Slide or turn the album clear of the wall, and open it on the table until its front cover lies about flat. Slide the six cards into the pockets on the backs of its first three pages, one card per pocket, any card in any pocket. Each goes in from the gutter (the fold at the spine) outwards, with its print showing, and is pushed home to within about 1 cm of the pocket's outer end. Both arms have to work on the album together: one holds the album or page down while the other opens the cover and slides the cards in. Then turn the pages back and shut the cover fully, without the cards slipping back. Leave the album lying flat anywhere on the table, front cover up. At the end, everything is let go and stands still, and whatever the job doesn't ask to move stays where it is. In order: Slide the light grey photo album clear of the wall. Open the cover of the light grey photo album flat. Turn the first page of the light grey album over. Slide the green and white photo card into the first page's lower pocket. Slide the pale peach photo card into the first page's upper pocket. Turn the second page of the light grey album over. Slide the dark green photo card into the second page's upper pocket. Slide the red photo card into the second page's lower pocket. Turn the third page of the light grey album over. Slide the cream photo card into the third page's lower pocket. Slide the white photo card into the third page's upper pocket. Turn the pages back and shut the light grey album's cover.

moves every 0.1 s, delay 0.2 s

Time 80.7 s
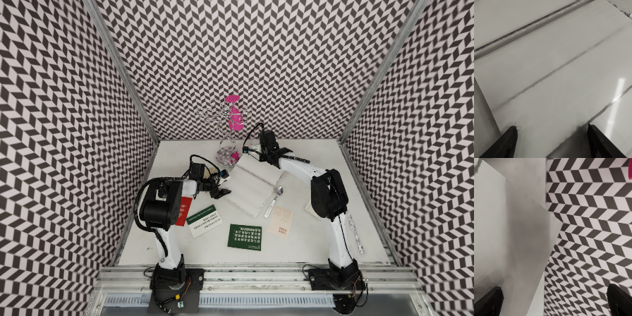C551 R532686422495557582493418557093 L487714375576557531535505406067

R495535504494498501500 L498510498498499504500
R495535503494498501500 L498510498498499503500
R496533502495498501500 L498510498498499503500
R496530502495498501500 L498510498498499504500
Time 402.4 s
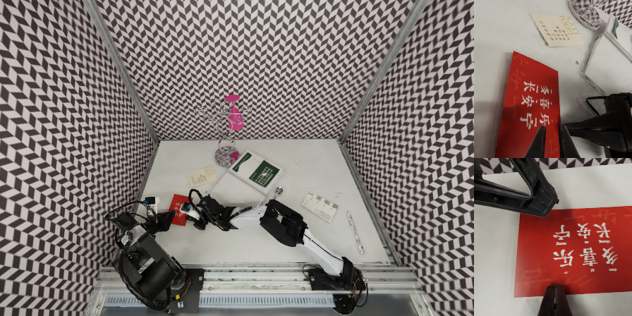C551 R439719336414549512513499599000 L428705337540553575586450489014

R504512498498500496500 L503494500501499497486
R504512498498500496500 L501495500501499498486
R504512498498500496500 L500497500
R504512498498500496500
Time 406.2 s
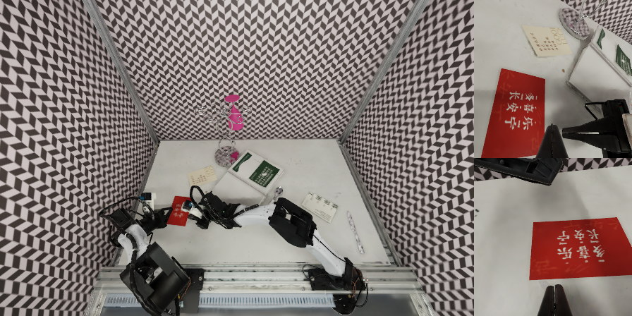C551 R443711334415552510512501599000 L429695337542551575584446490001

R499530500499498497500 L476518504503498521505
R505538496498498495500 L473517505504498523512
R504537496498499495500 L472517505504498524509
R504535496499499496500 L470516506504498524513
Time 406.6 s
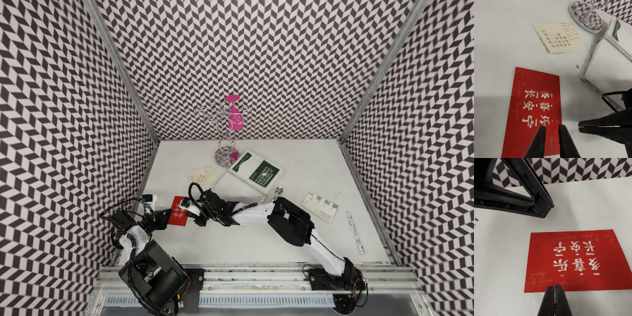C551 R441710336414550509511500599000 L425700337534555576590458489016

R504533497499499496500 L470515506504498525508
R504531497499499497500 L478520505504498519500
R504531497499499497500 L486522504503498513500
R504530497499499497500 L492520504503499508500
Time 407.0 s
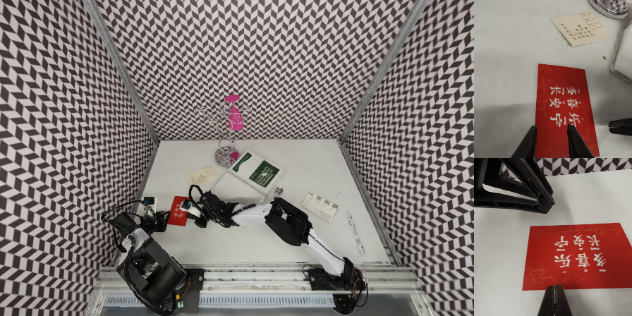C551 R441713335414550508510500600000 L419707337522559577597477490030

R504530497499500496500 L493514505503499507500
R504530497499500496500 L493509507504499506500
R504529497499500496500 L493506506504499505500
R504527497499500496500 L495505506503499504500
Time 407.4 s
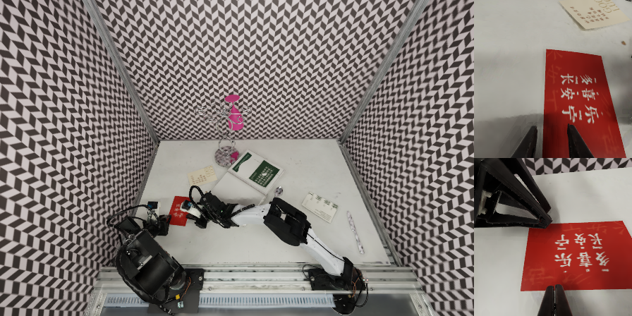C551 R440715335414550508510501600000 L418715337518561577598482491030

R504525497499500496500 L496504505503500503500
R504523497500500496500 L496503505502500502500
R504523497500500496500 L497504504
R504523497499500496500 L498505503
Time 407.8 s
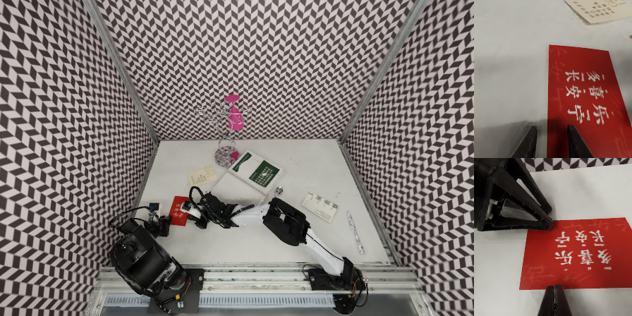C551 R441716335414550508510501600000 L417718337517560578598485490030

R504522498499500497500 L500506501
R503515499 L502508500
R504513498 L502508498
R505513497499500496500 L502507497497498498500
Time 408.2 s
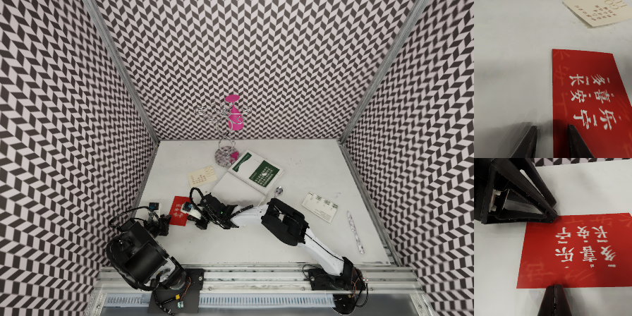C551 R440719335414550508509500600000 L416719339516557580599488489030

R505513498499500496500 L503507496497498498500
R505513498499500496500 L503508496496498497500
R505513499498500496500 L503507496496498497500
R505512498498500496500 L503507496496498497500
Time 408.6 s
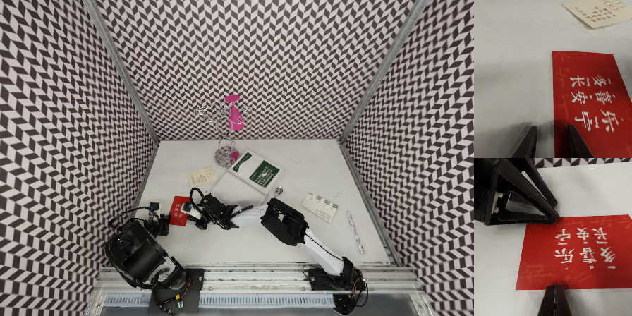C551 R440719335414550508509500600000 L416719339515556581599490489030

R505512498498500496500 L503507496496498497500
R505512497498500496500 L503506496496498497500
R505512498498500496500 L503506496497499497500
R505512498498500496500 L504506496497499497500
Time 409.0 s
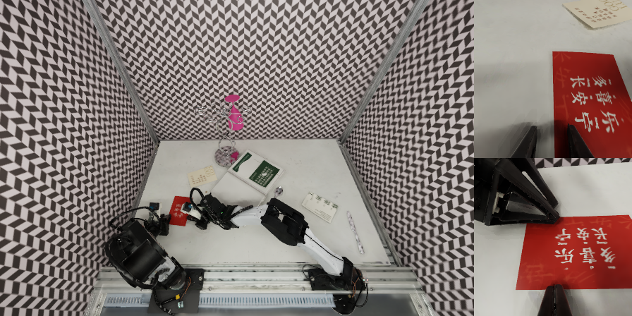C551 R440719335414550508509500600000 L416719339515556581599489489030

R504511498498500497500 L503506496497499498500
R504510498499500497500 L503506496497499498500
R504510498499500497500 L503506496497499498500
R504510498499500497500 L503506496497499498500
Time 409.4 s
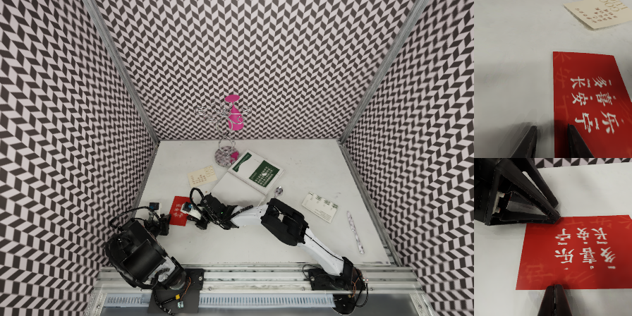C551 R440719335414550508509500600000 L416719339515556581599489489030

R504509498499500497500 L503506496497499498500
R504509498499500497500 L503506496497500498500
R504509498498500497500 L503506496497500498500
R504510498498500497500 L503506496497500498500
R504510498498500497500 L503506496497500498500
R504509498498500497500 L503505496497500498500
R504510498498500497500 L503505496497500498500
R504510498499500497500 L506506495497499498500
R504510498499500497500 L510507493497499498500
R504510498499500497500 L513507493497499498500
R504510498498500497500 L516507492497500497500
